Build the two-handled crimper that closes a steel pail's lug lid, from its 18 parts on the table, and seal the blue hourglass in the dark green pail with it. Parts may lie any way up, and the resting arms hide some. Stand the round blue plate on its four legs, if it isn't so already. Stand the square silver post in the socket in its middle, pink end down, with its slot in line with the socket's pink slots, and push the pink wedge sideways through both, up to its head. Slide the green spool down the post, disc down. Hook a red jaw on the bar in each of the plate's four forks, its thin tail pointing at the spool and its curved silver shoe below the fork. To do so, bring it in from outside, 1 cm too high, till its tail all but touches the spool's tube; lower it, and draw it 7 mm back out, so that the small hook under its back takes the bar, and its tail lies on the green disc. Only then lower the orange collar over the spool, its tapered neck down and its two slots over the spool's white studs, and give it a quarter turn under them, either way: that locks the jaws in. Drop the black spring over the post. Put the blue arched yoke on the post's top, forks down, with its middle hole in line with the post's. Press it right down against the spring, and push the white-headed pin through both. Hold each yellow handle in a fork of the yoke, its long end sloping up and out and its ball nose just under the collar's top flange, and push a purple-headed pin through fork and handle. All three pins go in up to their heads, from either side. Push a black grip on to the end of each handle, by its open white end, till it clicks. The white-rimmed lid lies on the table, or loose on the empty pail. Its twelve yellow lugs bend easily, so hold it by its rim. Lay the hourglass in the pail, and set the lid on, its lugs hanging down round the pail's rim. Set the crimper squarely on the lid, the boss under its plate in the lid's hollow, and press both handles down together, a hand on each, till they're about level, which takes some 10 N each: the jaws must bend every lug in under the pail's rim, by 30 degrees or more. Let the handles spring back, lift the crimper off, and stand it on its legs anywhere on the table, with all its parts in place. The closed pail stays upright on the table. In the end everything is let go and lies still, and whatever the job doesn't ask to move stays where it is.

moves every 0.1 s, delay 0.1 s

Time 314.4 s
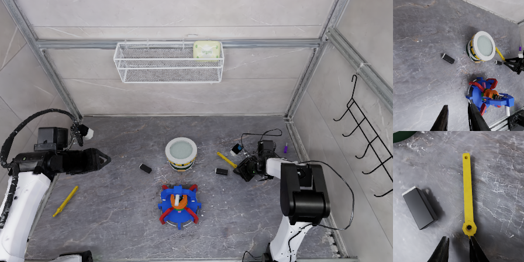C550 R547717382453578541571505571026 L424661356542574553589455493023

R492477526513497504500
R493477523511498504500
R493477522511498504500
R493477522511498504500
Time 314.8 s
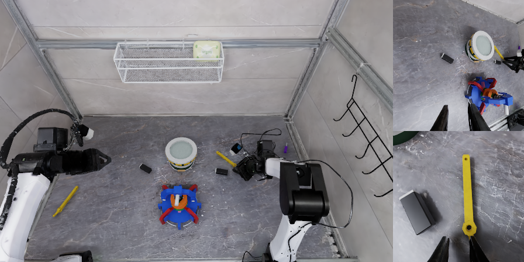C550 R547717383453577543570504571026 L425661355542574553589455493023

R493477522511498504500
R494478520510498503500
R496480517509498503500
R497487510506498502500
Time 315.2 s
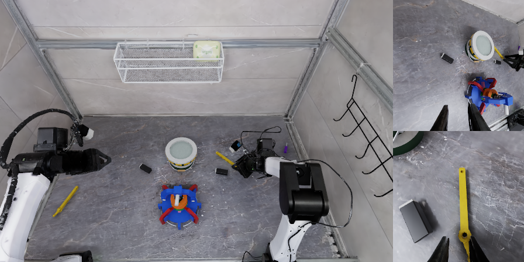C550 R546714387451574547570501572026 L425661355542574553589455493023

R498493504503499501500
R500496501
R501498500
R501498500
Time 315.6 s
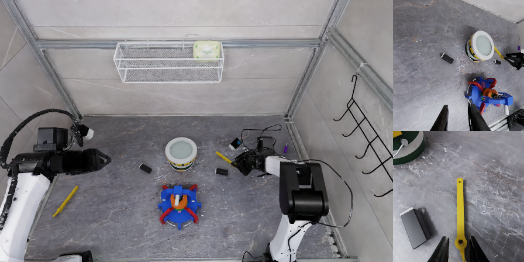C550 R545712389449571549569500573026 L424661355542574553589455493023

R501498500
R501498500
R501498500
R501498500
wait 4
R496504505500499500500
R491509510
R488513512500498500500
R488520511
R492522506
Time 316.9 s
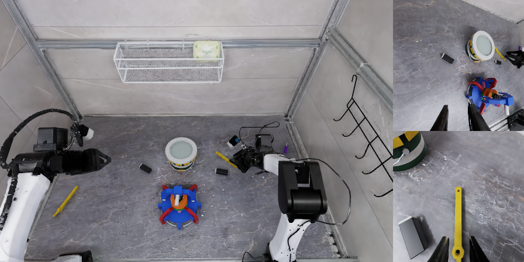C550 R542711392448570549567498574026 L424661355542574553589455493023

R495520506
R496517506
R495518507
R495519506
